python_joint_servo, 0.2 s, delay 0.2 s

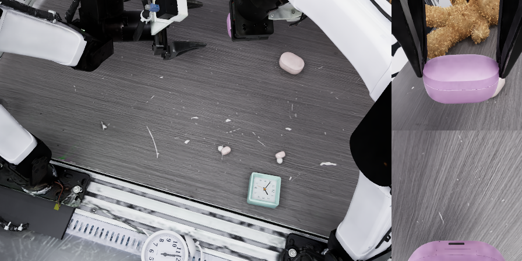R joints 40 111 105 -58 2 107, 367 -11 183, 34 25 -91, -85 -33 -40, 58. L joints -18 92 36 45 46 34, 348 67 169, 42 -89 -16, -85 -33 -41, 78. Camera -96 -56 703, 38 11 -92, 28 -96 0
right.servo_j([0.693, 1.939, 1.837, -1.019, 0.029, 1.861])
right.gripper.move(0.058)
left.servo_j([-0.320, 1.614, 0.624, 0.784, 0.805, 0.596])
left.gripper.move(0.078)

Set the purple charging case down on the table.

right.gripper.move(0.053)
left.servo_j([-0.424, 1.746, 0.698, 0.881, 0.693, 0.529])
